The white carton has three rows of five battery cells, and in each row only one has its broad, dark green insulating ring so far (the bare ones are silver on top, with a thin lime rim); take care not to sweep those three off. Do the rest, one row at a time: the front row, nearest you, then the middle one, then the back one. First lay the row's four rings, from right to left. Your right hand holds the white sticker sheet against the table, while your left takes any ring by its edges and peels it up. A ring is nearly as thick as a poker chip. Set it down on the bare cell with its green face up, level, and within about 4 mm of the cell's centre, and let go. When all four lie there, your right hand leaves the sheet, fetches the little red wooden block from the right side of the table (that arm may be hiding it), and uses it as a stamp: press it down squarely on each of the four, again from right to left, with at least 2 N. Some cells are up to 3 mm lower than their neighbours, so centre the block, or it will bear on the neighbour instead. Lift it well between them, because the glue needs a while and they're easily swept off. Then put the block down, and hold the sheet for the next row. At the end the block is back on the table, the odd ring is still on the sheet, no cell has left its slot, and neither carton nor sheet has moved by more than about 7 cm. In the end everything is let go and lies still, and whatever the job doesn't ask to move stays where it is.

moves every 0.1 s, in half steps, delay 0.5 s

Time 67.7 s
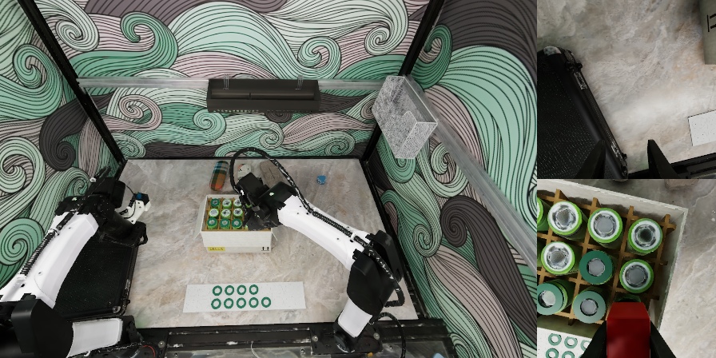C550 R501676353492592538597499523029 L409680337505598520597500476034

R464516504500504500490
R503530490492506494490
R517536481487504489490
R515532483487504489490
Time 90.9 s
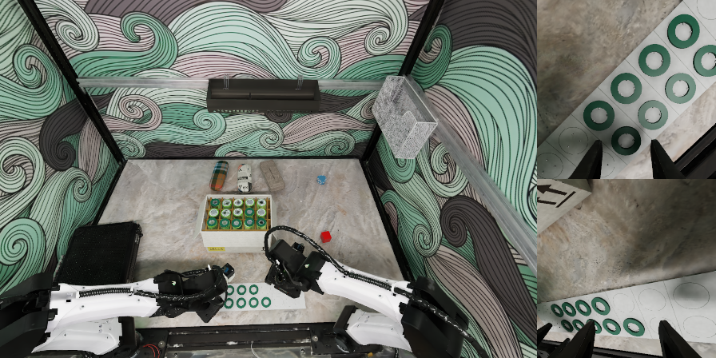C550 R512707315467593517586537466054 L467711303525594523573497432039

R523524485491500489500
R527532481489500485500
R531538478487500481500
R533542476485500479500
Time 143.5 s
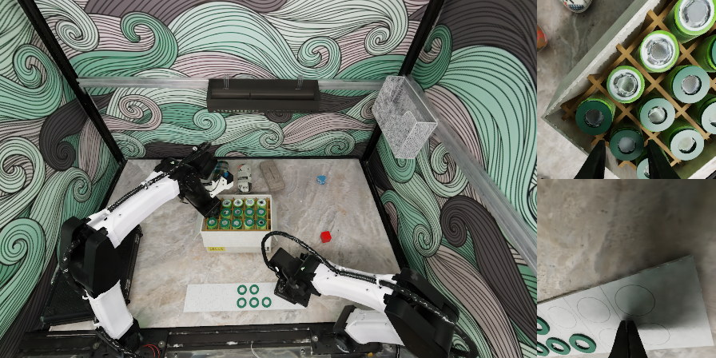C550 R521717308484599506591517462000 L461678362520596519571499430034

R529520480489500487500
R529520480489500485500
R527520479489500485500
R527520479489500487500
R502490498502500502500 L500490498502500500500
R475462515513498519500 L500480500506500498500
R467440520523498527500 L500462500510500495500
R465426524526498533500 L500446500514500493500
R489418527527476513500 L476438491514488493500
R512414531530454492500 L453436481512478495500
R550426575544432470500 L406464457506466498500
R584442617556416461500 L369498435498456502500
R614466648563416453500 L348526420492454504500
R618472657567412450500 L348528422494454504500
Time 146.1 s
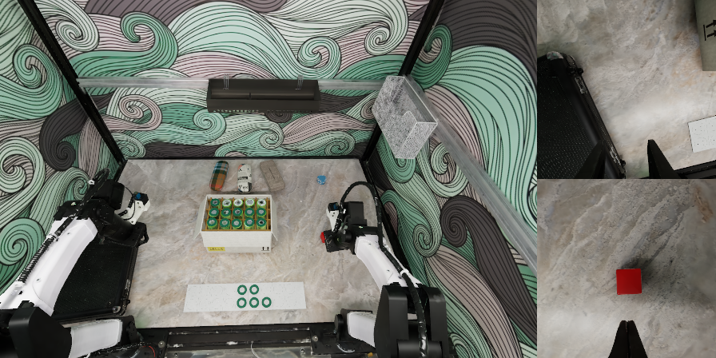C550 R562701352493590544598499519000 L409680338506597525597500477034

R495486522508496504500 L504500496
R497492514506498502500
R498498506
hold
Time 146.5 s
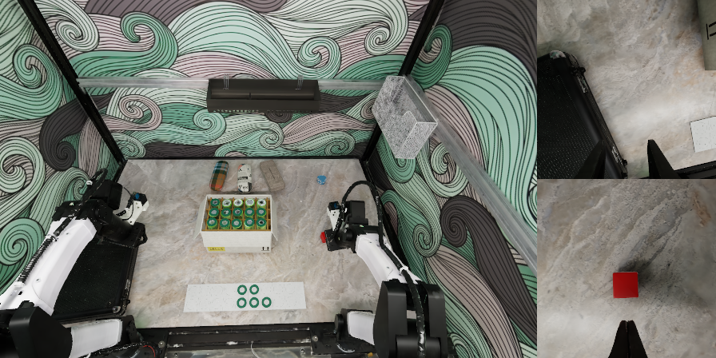C550 R562701353492589544598498521000 L408680338506597525597500477034

hold
hold
hold
hold
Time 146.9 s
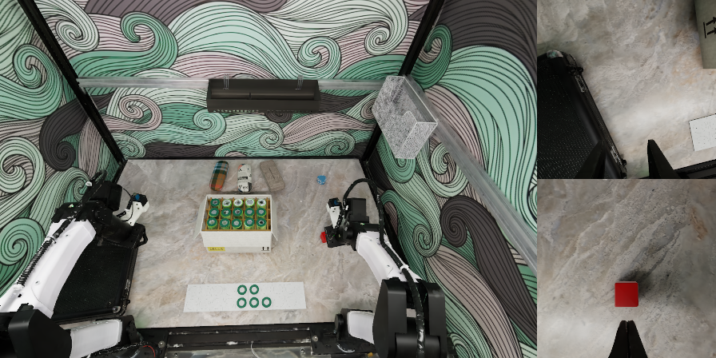C550 R561699356490587548597499523000 L409680337507596526597500476034

R500502498502500500540
R500504498506500500540
R500508498516502499540
R498512498526504499516
R498512498532504500509
R500508506538506498500
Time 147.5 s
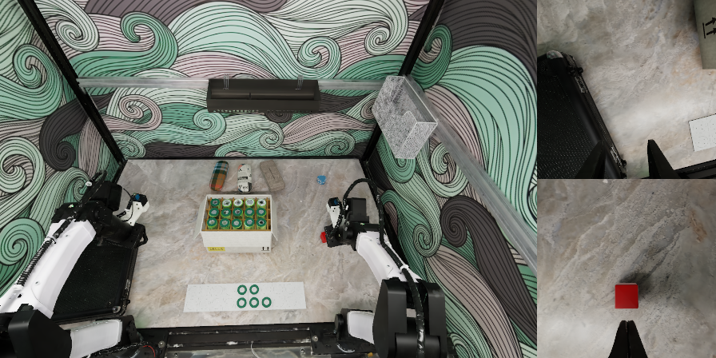C550 R561699356490587548597499523007 L409680337507596526597500476034

R501514520520504499500
R500522532500504500500
R500532538486502501500
R498538534482502501500
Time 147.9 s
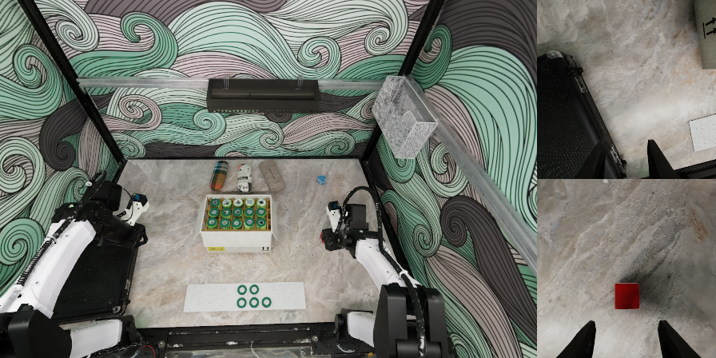C550 R561702355490584553597497522054 L409680337507596526597500476034

R499532526486502499500
R497528520488502499500
R499518514492502500500
R501510512494502500500
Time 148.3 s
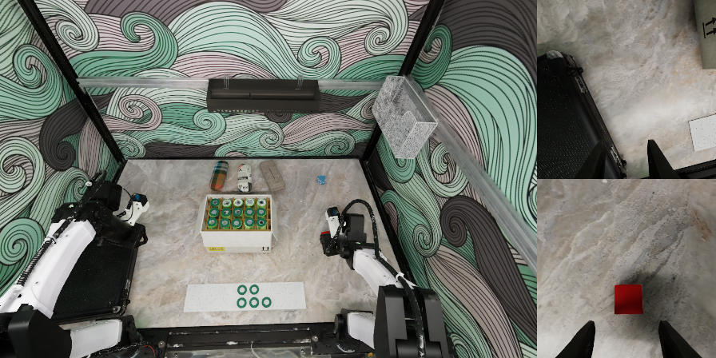C550 R561707355490582557598497522055 L409680337507596526597500476034

R501502510
R502500508
hold
hold
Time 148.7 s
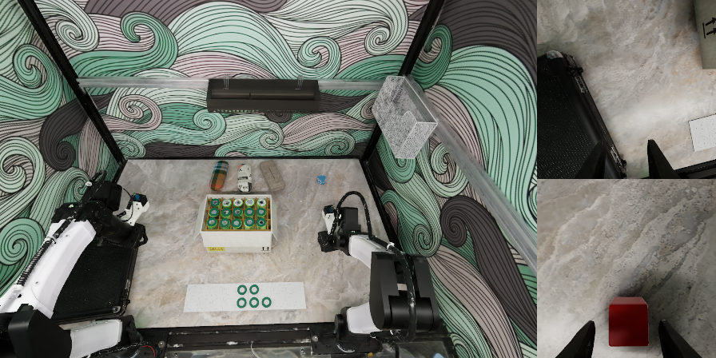C550 R560714359489587548597500523055 L409680337507596526597500476034

hold
hold
R500498502500502498465
R500500500500502498465
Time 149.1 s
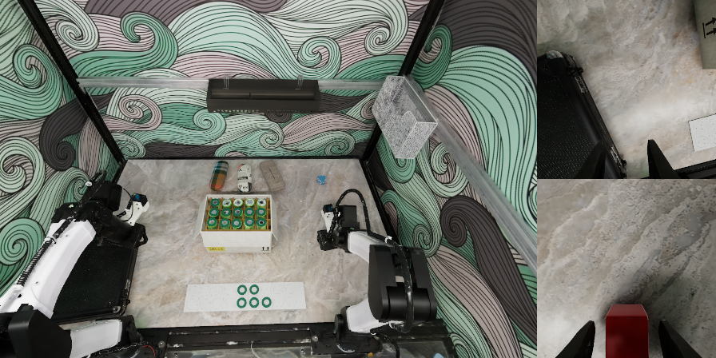C550 R560715360489588547597500523055 L409680337507596526597500476034

R500500498500502498481
R502500498500502500492
R502500498500500500492
R500500498500500500492
hold
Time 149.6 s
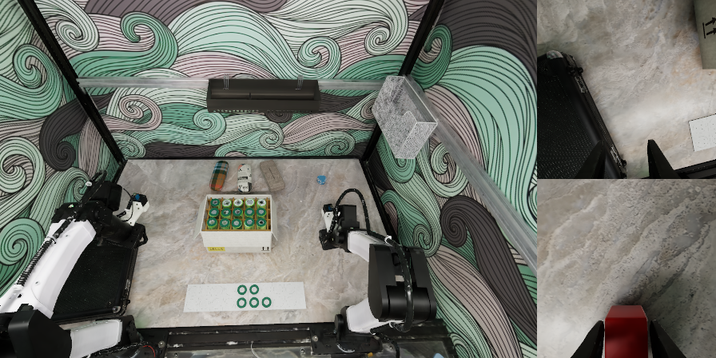C550 R560715360489588547597500522034 L409680337507596526597500476034

hold
R500490498504500500490
R500480498508500498490
R500462500514500499490
R500450498520500499490
R495442486508504502490
R489438473496510504490
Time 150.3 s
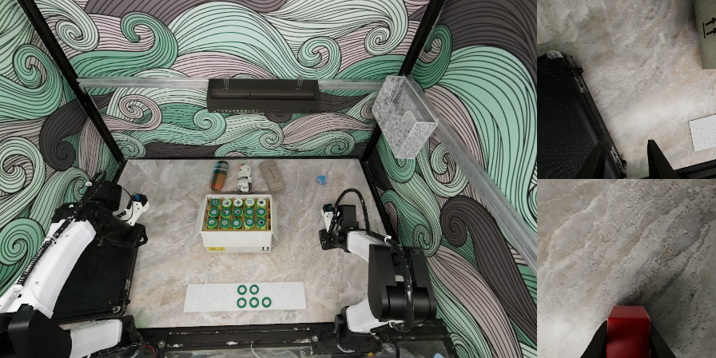C550 R560714360490588547598500522029 L409680337507596526597500476034

R459422476488516505490
R435404484488520505490
R412396491490520503490
R408402489490522501490
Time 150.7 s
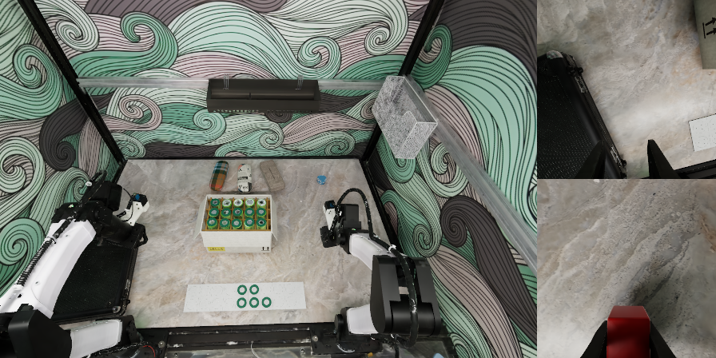C550 R561708362491583555598497521029 L409680337507596526597500476034

R406404495492520502490
R404404505496518502490
R391406522502516504490
R376404531510512507490
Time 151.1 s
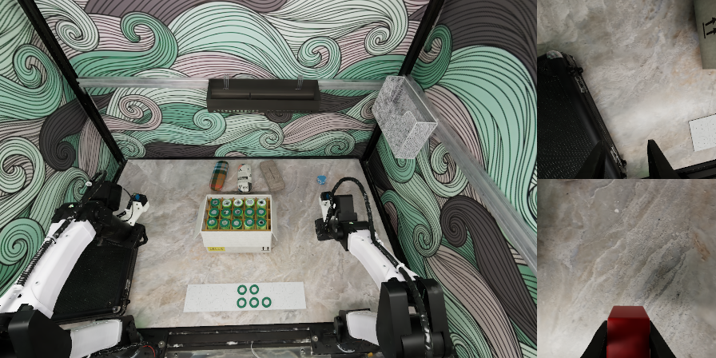C550 R551693361490583555598499519029 L409680337507596526597500476034

R370432531510506507490
R372458527508502504490
R399498511498498500490
R422522498490496493490
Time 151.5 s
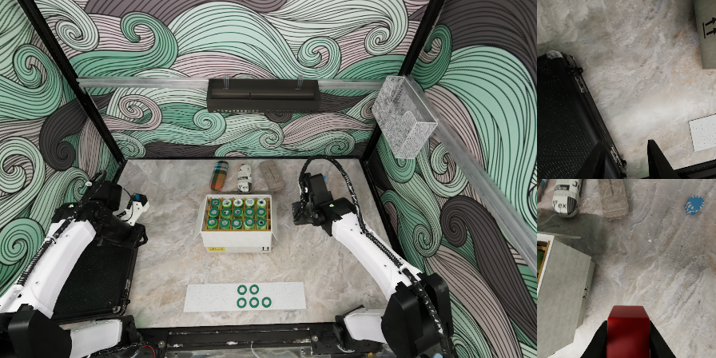C550 R531674364489581557599502517029 L409680337507596526597500476034

R469538484485498489490
R499546478481500487490
R517546477483502487490
R519548479483502487490
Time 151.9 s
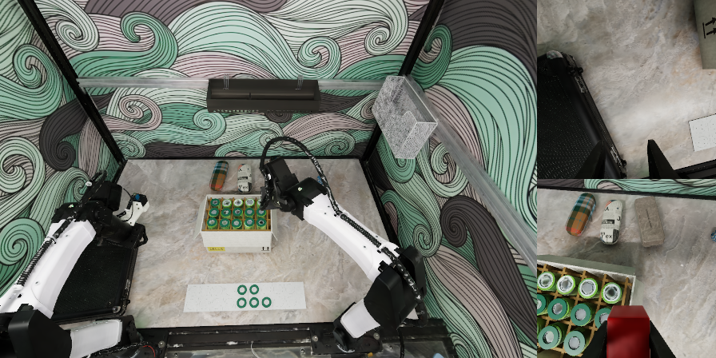C550 R506662369483577561598506520029 L409680337507596526597500476034

R515542485487500489490
R513538489488500491490
R509532490490500493490
R506524492492500496490
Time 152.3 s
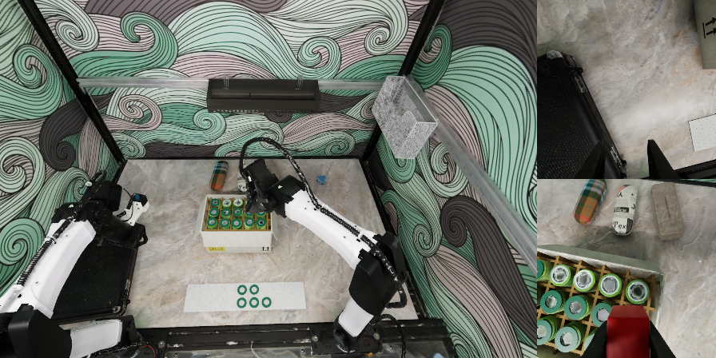C550 R499667367484582555597504522029 L409680337507596526597500476034

R506524494494500496490
R506524494494500496490
R504520494494500496490
R502512498
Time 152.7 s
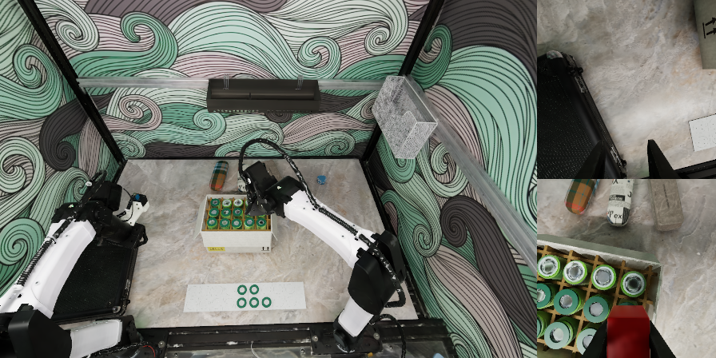C550 R501669365487584552598502522029 L409680337507596526597500476034

R500504498
hold
hold
hold
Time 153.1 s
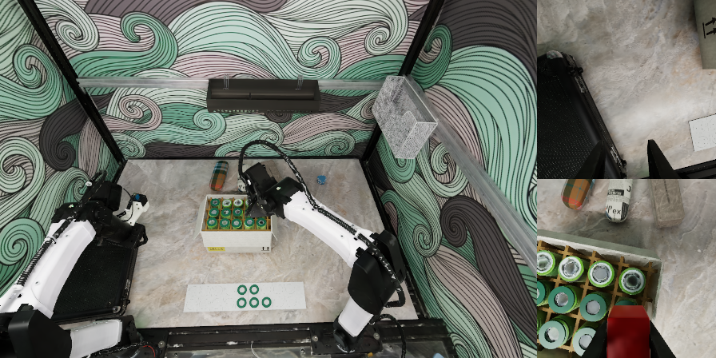C550 R501671364488585550598501522029 L409680337507596526597500476034

R502500502
R500502502
R500508502498500498490
R498514502
R498518502496500496490
R498518502
R498516502496500496490
R498516502
R498516502496500498490
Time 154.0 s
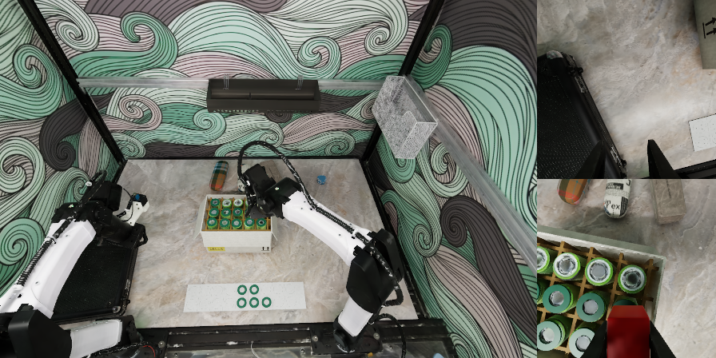C550 R501673364489586549598500522029 L409680337507596526597500476034

R498516502
R498522502496500496490
R500526498492500494490
R502532494490500493490
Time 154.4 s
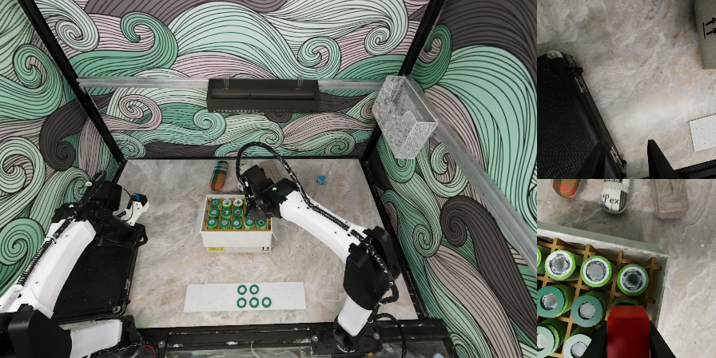C550 R501676364490588547598499522029 L409680337507596526597500476034

R500500500500500500490
hold
hold
hold
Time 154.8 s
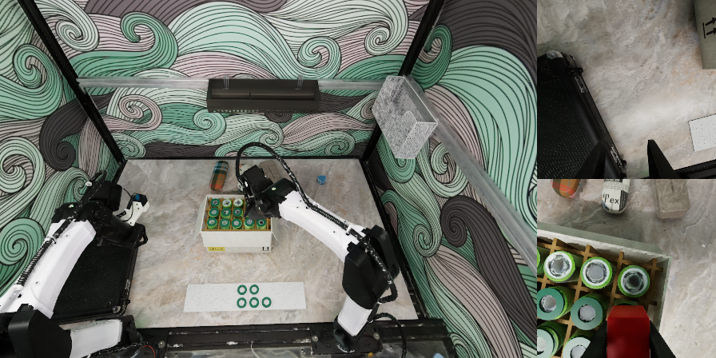C550 R501676365490588547598499522029 L409680337507596526597500476034

R509524486490500493490
R518548471481498487490
R517548473481498487490
R517546473481498487490
R511494485498500500490
R504442496513500511490
R488434501515500513490
R469426510517500515490
R431436520513500515490
R396446526511500511490
R382468530514504509490
R388488526518508507490
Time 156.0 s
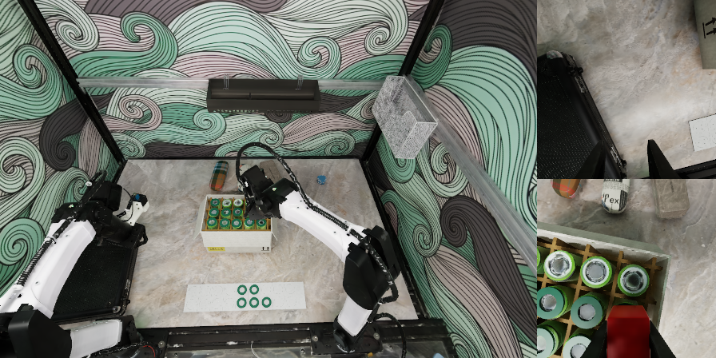C550 R501675364490587548598499522029 L409680337507596526597500476034

R441508509510510499490
R482510501502508496490
R508518492494506494490
R521528485489502489490
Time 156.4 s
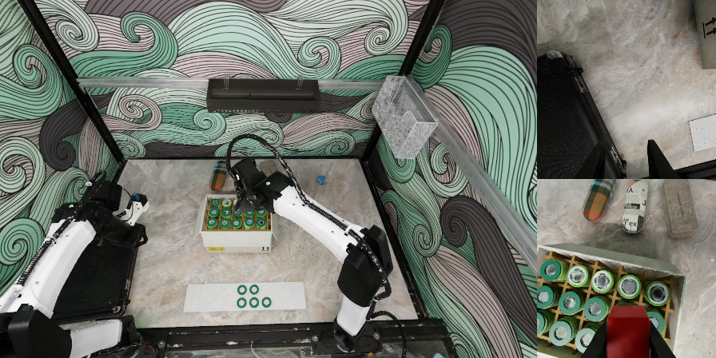C550 R489666367483583553597505523029 L409680337507596526597500476034

R517524489491502489490
R512520493492500492490
R506512498
R504506500
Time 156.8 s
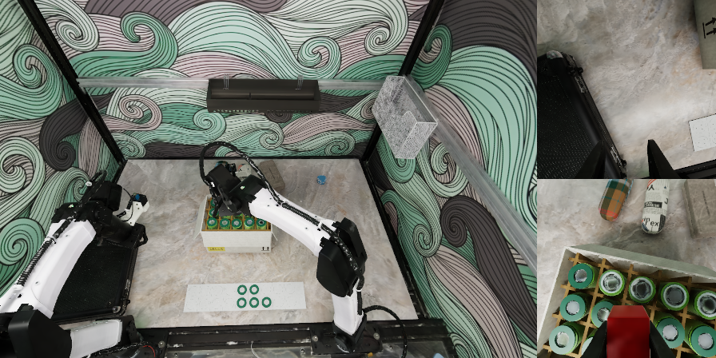C550 R479671366484584552597504523029 L409680337507596526597500476034

R502504502
R502504504
R502502504
hold
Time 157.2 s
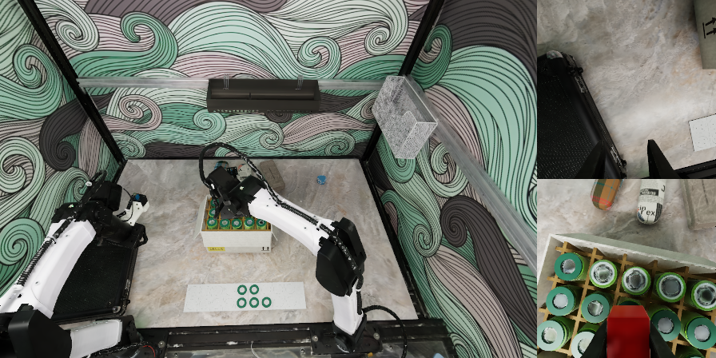C550 R481674364488586549597501523029 L409680337507596526597500476034

hold
hold
hold
hold
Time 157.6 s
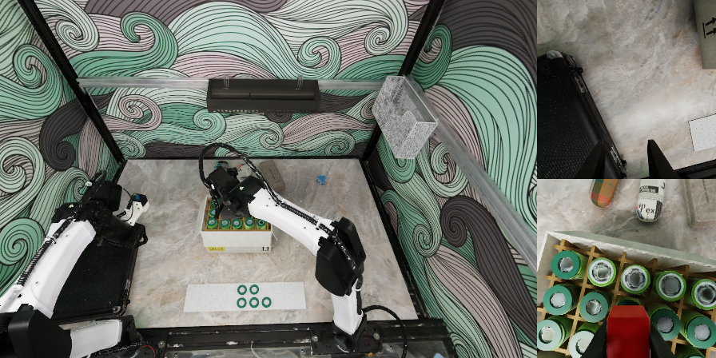C550 R481674364489587548597500523029 L409680337507596526597500476034

hold
hold
hold
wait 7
R500504500
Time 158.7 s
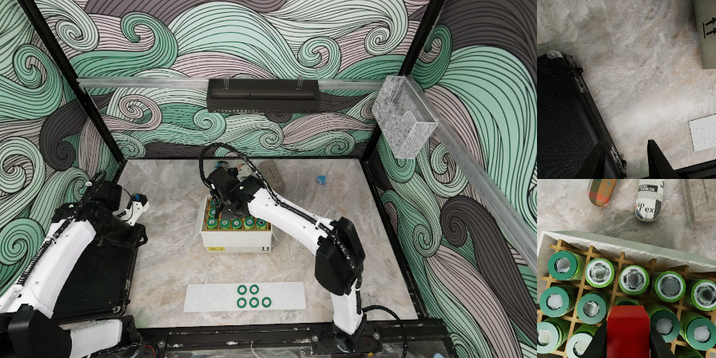C550 R481675364489587548597500522029 L409680337507596526597500476034

R500510500
R498514500498500498490
R498518500
R498524502498500496490
R498524502498500496490
R498524500498500496490
R498524500496500496490
R500528498494500494490
R502532494494500494490
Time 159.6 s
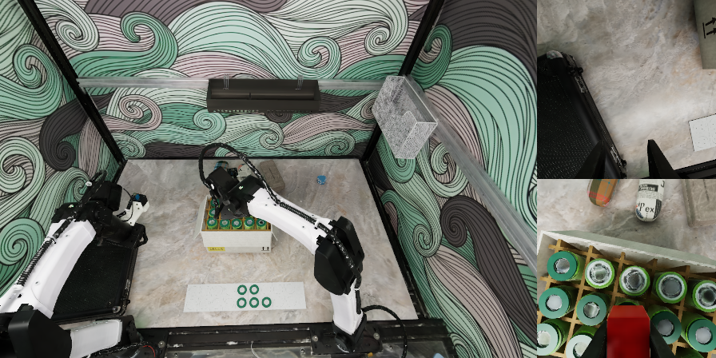C550 R481675364489587548597500522029 L409680337507596526597500476034

R507538490492500492490
R511542487491500489490
R511548485489500489490
R513552483487500487490
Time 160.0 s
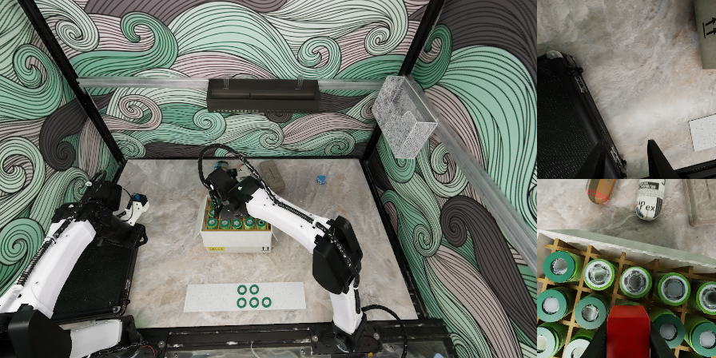C550 R480676365490587548597499522029 L409680337507596526597500476034

R515556481485500487490
R500500500500500500490
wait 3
R509528486490500493490
R517554475481498485490
R517552475481498485490
R517552475483498487490
R511498485496500500490
R506444494509500513490
R488434501511500515490
R469426510513500515490
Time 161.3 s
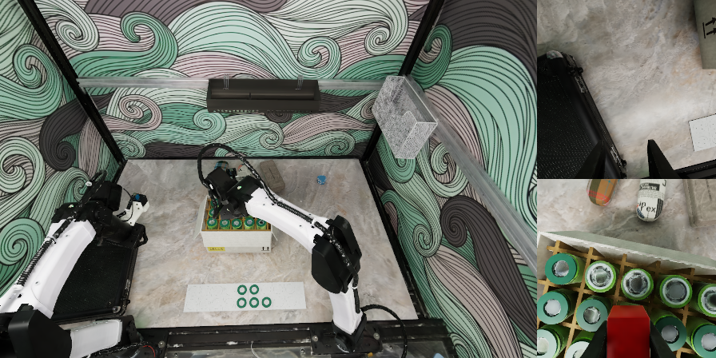C550 R480676365490587548597499522029 L409680337507596526597500476034

R437432523519504517490
R416454530523506515490
R442514507510506501490
R477548489496504492490
R509556478487502485490
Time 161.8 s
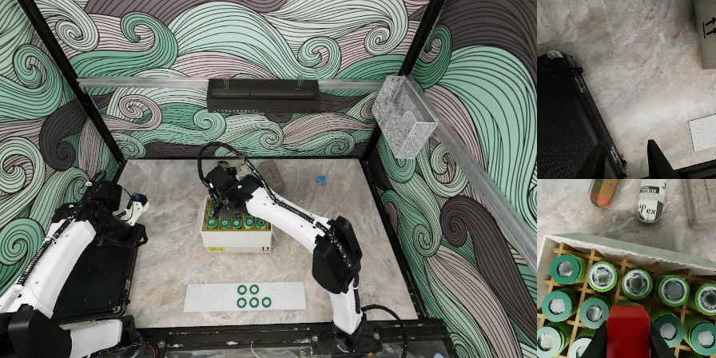C550 R479673365488586549597501522029 L409680337507596526597500476034

R524556471481502483490
R521550475485502487490
R515542479487502489490
R511530485492502494490
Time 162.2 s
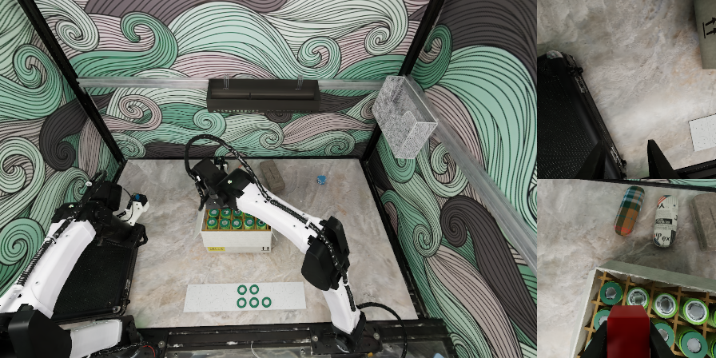C550 R469667369482581556597506523029 L409680337507596526597500476034

R507520490494502498490
R504516492
R504516492
R502512494
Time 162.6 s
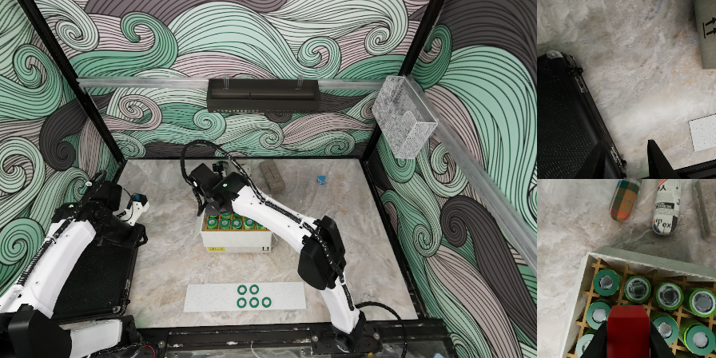C550 R470672366487585551597501523029 L409680337507596526597500476034

R502508496
hold
hold
R498496500
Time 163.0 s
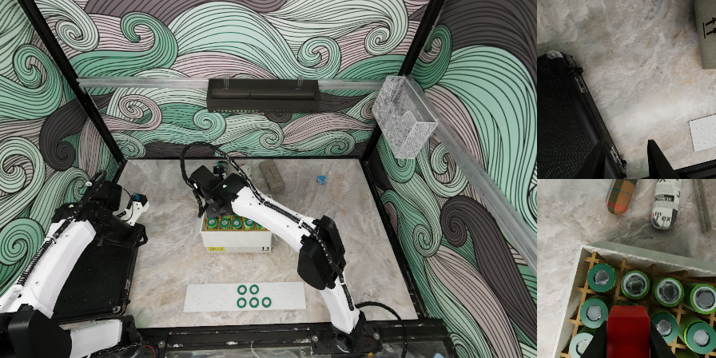C550 R471674365488586549597500523029 L409680337507596526597500476034

R498494500
R498494500
R498494502
R500496502
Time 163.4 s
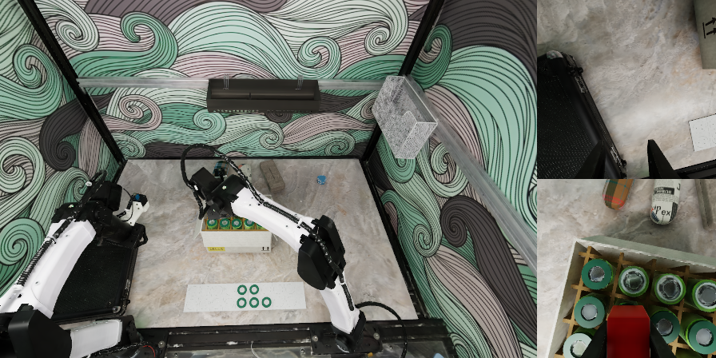C550 R471675364489587548598500522029 L409680337507596526597500476034

R498494502
R498496502
R498496500
R498496502
R500496502
R500496502
R500496500
R500496500
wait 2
R500500500
R498502500500498498490
R500508500
R500512500498500496490
R500518502
R500524502496500494490
R500528502496500494490
R500532502494500492490
R502538500495498490490
R502540498493498490490
R504538494493498490490
R506540492491498489490
R509544490489498487490
R509550488489498487490
R511554487487498485490
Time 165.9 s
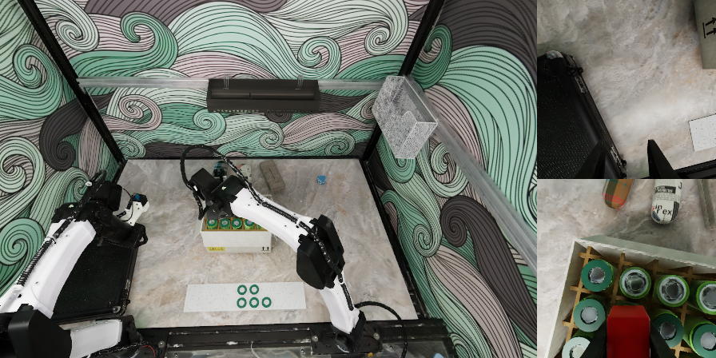C550 R471677365490587548598500522029 L409680337507596526597500476034

R513560485485498483490
R515564483483498483490
R517568481481498481490
R517572479481498481490
R519578477479498479490
R521582475477498477490
R523586473475498477490
R500500500500500500490
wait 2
R502504498
R511532487490498491490
R519558475481498483490
R519556477481498483490
R517556477481498485490
R513500487494498498490
R506446494507500510490
R488436501509500511490
R470430508509498511490
R439438521517502513490
R417466524520506509490
R446528503504504494490
R481566489491502481490
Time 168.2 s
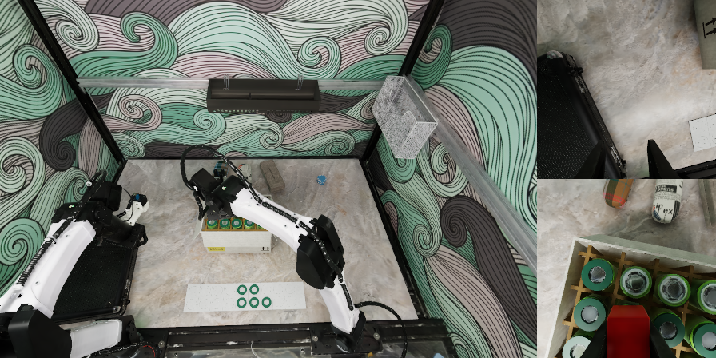C550 R471676364489587548598501522029 L409680337507596526597500476034

R521580477481502475490
R533576474479502475490
R527564479483502479490
R519548485487502485490
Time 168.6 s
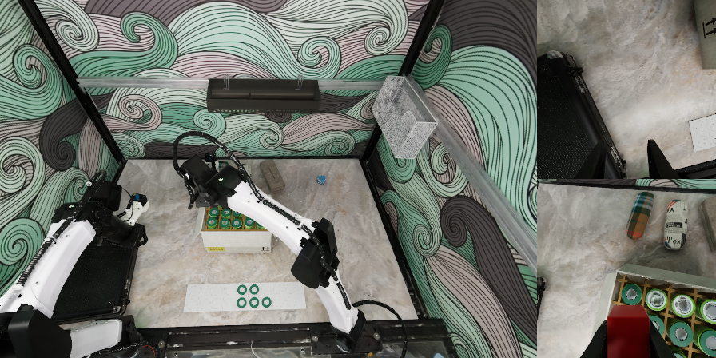C550 R460662368478579557597510523029 L409680337507596526597500476034

R508532492490500491490
R506528494492500492490
R506528496492500492490
R506526496494502492490
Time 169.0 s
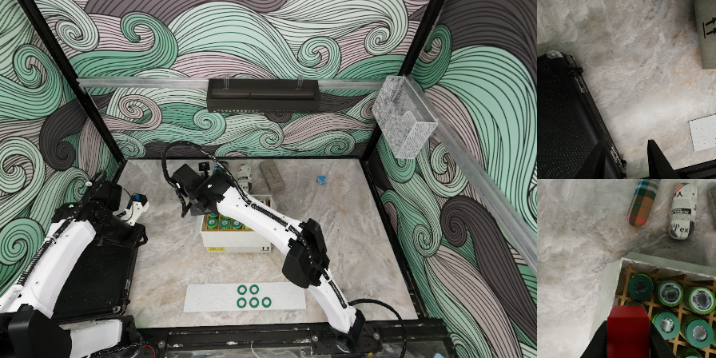C550 R460670365484584552597504523029 L409680337507596526597500476034

R504522498494502494490
R502512500
hold
R500492502
